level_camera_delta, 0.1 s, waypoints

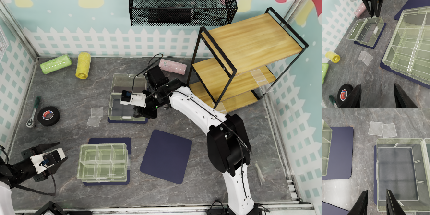R -65 763 389, -62 78 0, 0 0 100, 27. L -302 695 201, 54 56 64, 43 47 -77, 50. Camera 863, 4 88 47, 100 -4 0

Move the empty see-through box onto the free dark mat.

R500502500500501499501 L501501499500500500500
